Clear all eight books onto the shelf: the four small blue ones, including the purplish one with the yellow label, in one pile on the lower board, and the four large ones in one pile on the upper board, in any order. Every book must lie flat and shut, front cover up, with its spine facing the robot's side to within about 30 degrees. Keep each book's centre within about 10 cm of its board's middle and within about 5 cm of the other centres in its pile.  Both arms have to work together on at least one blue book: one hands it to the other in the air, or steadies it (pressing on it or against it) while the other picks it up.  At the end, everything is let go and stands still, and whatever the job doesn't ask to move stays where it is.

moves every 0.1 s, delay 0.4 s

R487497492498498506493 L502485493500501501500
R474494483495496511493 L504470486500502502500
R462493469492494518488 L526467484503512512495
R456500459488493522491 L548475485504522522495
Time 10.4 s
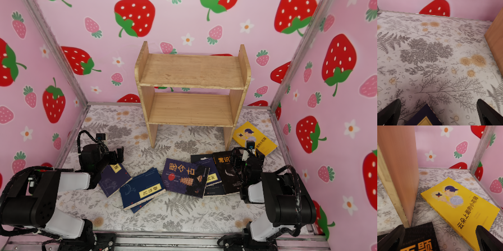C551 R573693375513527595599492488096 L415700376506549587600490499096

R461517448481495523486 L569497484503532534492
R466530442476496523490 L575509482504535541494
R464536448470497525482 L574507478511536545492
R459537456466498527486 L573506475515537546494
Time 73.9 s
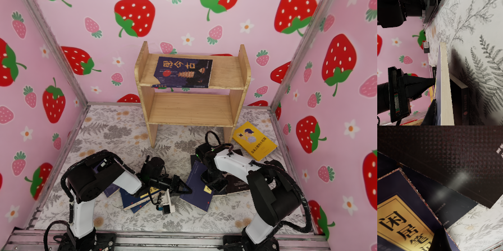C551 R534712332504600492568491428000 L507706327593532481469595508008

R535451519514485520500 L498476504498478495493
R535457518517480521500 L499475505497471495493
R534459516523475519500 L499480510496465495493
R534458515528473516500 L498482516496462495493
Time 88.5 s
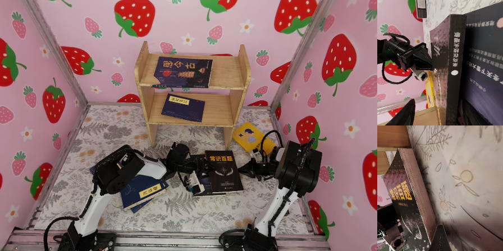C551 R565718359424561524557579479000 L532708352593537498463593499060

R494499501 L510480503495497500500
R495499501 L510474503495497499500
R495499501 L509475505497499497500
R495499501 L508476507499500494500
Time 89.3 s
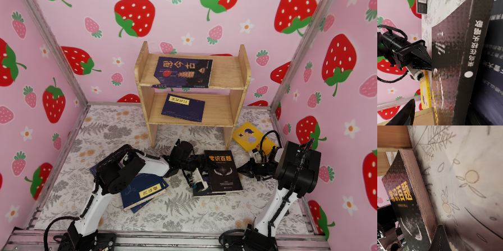C551 R564718360425561525557579478000 L535708354591541497459591489060

R505491498501499496500 L503480504505501491482
R514483494500499495500 L499492502499499498489
R525466491498499490500 L496482500499497497489
R534449490498499485500 L492471497500496494489
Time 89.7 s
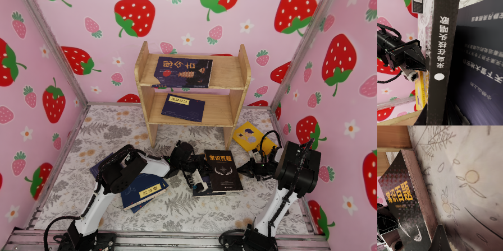C551 R565718360425561525557579478000 L535707354593536495464593493012

R537435492499499481500 L483459489501491491490
R534428492499499481500 L477446482501488488490
R519447492499499487500 L475436480503485486490
R506468491499499495500 L478430482506484483490
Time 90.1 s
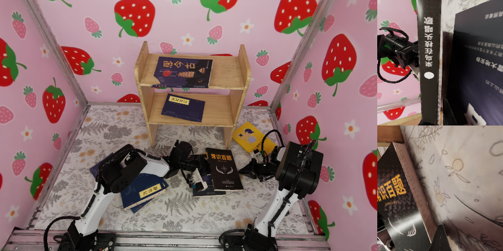C551 R570716356430569519564572474000 L534708353594535496465593494012

R497483492 L490435492508488483490
R496485498 L500441503509492484490
R497485503505500501500 L507444511510495484490
R498485505506501501500 L508445510511497485490
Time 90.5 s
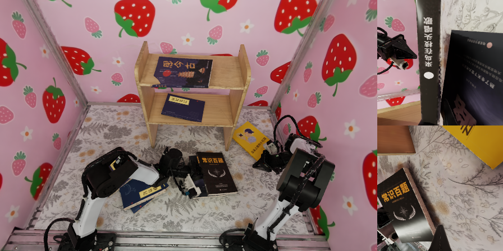C551 R580701355443581517576559473000 L523704344594535506466593486012

R498485506506501501500 L508445508511498485490
R498486506506501501500 L508446507512499485490
R498490505504501502500 L507448506512500486490
R499494504503501501500 L507455505510500487490
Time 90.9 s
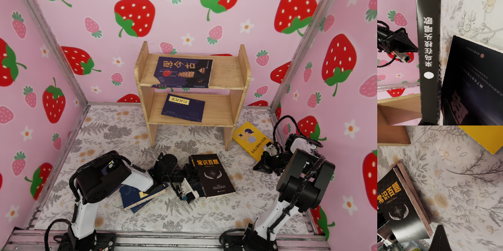C551 R580701353443581514576558472000 L521703343593535511468593482012

R500497503 L505468503508500490490
R501499502 L504483502505500494490
R501499502 L502493501503501497490
L502498500
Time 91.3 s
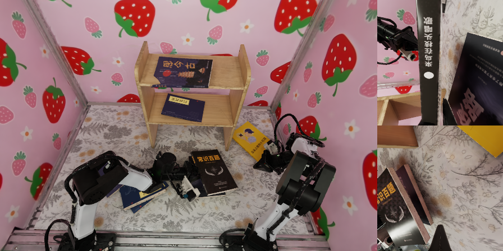C551 R579698354443580517576560474000 L523693345595526515475596487012

hold
hold
hold
L501502499
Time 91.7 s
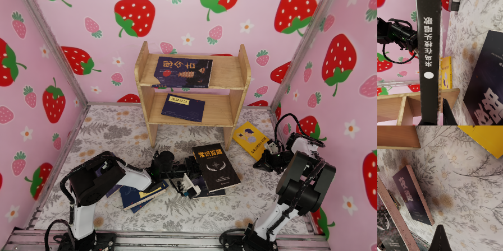C551 R579698354442580518575560474000 L523689345597521516481598491012

L501502499
hold
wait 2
L501502500
L500503500
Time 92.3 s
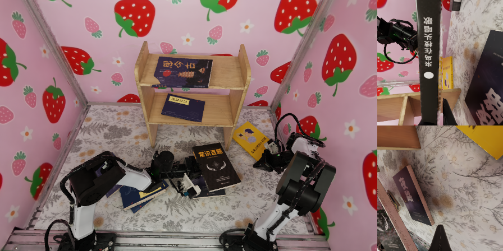C551 R579698355442580518576560475000 L523689345597520516481598491012

L500503500
L500504500
L500504500
L495483499500493501490
